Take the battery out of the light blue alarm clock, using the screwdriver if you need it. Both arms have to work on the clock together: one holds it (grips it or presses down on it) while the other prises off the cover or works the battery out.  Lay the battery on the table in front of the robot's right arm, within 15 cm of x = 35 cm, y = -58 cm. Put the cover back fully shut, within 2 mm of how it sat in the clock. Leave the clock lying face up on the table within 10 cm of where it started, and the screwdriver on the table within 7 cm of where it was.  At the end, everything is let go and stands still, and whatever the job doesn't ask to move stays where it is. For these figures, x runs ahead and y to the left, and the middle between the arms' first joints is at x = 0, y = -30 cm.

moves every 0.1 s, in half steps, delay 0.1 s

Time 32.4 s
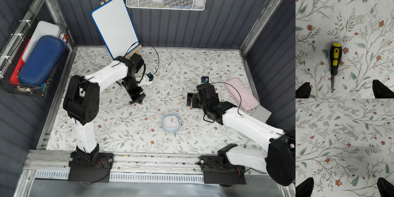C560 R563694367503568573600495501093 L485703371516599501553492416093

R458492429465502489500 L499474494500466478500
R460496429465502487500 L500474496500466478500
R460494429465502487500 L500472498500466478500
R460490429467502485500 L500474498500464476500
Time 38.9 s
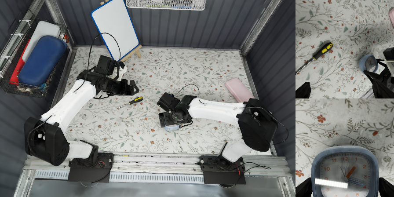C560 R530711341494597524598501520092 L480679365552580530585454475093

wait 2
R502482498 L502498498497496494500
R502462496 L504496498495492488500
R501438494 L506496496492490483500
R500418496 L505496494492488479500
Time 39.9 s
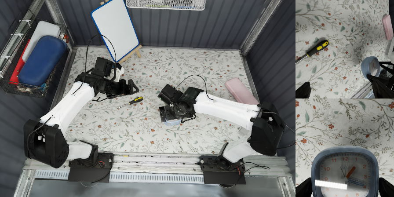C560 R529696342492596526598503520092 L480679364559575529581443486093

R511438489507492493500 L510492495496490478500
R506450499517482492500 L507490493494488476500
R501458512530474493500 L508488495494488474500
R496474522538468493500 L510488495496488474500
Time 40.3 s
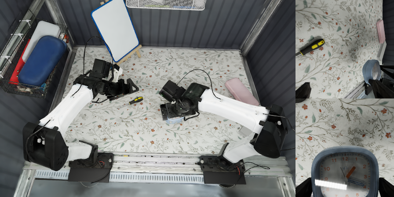C560 R530688341491596528597502525092 L481678363564571530576435493093

R493486531542464492500 L510488495496488474500
R491492533544462492500 L510488495496488472500
R485490539548462494500 L510486495496488472500
R479484542550462498500 L510486495496488472500
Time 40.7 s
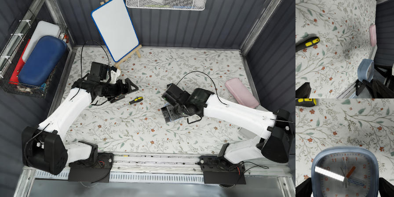C560 R530687343488591541591494541092 L481678362569565531568427501093

R476480544550460500500 L510486495496488474500
R474478544550460500500 L510484497496488474500
R472476545552460500500 L510486497494488474500
R472474547552462502500 L510486497496488472500
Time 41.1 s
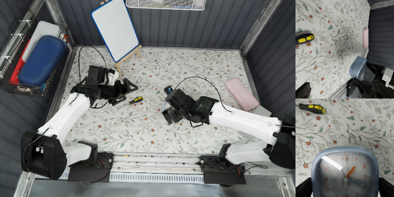C560 R529689347478581555579482558092 L482677361575558533558419510093

R472470549552462504500 L508486497496488472500
R470466549552462504500 L508484497496488472500
R470462551553462506500 L510482499496488474500
R466462547553460508500 L510482499496488474500
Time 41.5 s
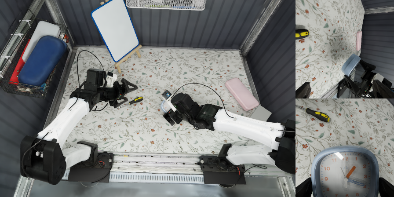C560 R529690351469570564566467568092 L483677360579551536548414517093

R464460543551458508500 L508484497496488474500
R461458539551458510500 L508484497496488472500
R457452538553456510500 L508482497496488472500
R457450538553456512500 L508482499498488472500
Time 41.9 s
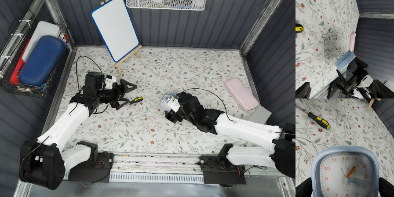C560 R528691355459560569554455571092 L483676360581545538538411524093

R457448536553454512500 L508480499498488474500
R457450536553454512500 L506480497498488474500
R459456532553452510500 L508478497498488474500
R458458528553450510500 L510482499498488474500
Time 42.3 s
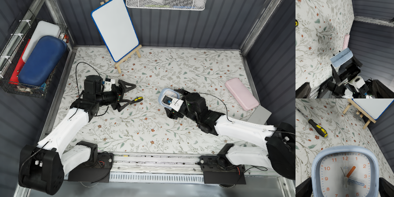C560 R527690360446547570540441570092 L484675359583537542526408530093

R458454526553450510500 L512484501498488474500
R458448522555450511500 L518486504498490476500
R460448519555448511500 L525488510500490478500
R461450517555448511500 L532492519502490482500
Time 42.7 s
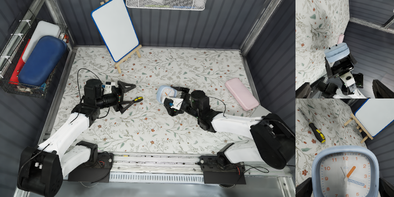C560 R525691365433535565526429566092 L485675359585530544514408536093

R463454515555448509500 L538500527503488486500
R463452511555450509500 L545506534503488490500
R465446509555452509500 L543502536507488491500
R467442509549460510500 L535498533509490491500
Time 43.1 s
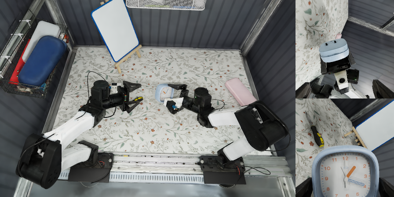C560 R523692368420525555514419557092 L492678361586528544509409540093

R473442508543466510500 L529492532511490493500
R476452504537472509500 L524486528511492493500
R480464504529476508500 L524486524512494495500
R482472504525480506500 L520482524512494495500
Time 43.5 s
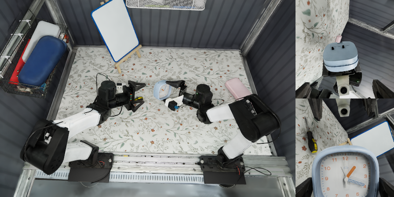C560 R521688370413515547509412546092 L497681364585527545507409541093

R484474503521482506500 L520476522514494495500
R486476505520484504500 L520474522513494493500
R488478505518486504500 L520476520513496493500
R489480507518486504500 L520480520512496495500
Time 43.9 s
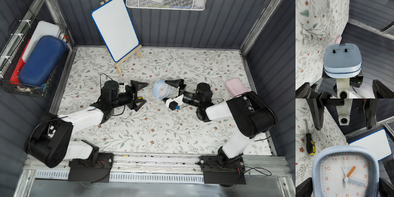C560 R520687370410512542506409540092 L500682366585527546507409541093

R488482505514488505500 L515476517512496495500
R490484505510490505500 L511474515512496495500
R492484503508494505500 L505474512512496495500
R492484503508494505500 L505476512510496495500
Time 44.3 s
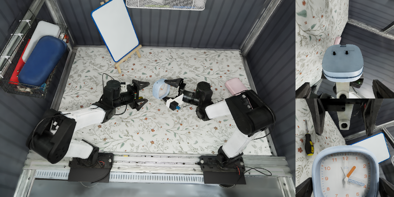C560 R519686371409511539505407538092 L501682367585526546507409540093

R492486505508496505500 L505478510510496495500
R494488504506496503500 L505478510510496495500
R496492502 L505480508508498495500
R498494500 L503486506506498497500
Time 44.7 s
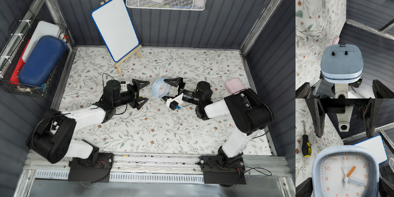C560 R519685371408508538506406535092 L502681367585524547505408538093

L502492504
hold
hold
hold
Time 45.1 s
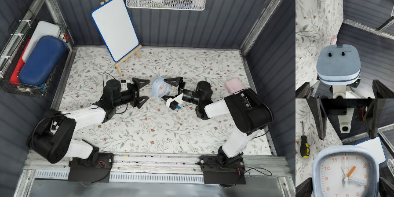C560 R518684371407507537506406534092 L502679368585522549504407536093

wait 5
L514510503
L527518508498498502500
L537522513
L534514517
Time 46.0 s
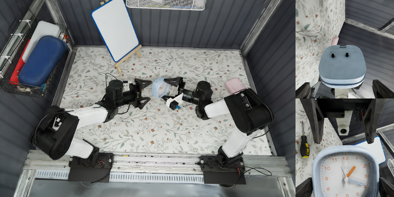C560 R518684371407507537506406534092 L505682368585524547506407538093

L519502516504494500500
L515496517504494498500
L515498513
L515500515
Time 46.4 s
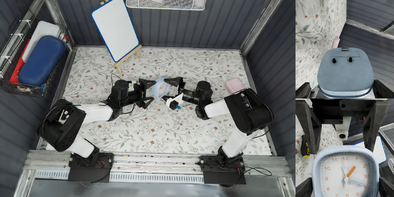C560 R519685371408508538506406534092 L509684370584525548506407537093

L509500509
L509502507
L511502507
L513504509
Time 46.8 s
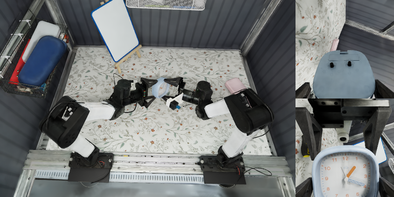C560 R519685371408508538506406535092 L511684372584524549505407537093

L513502509
L506502505
L504500502
L502500498500500500460
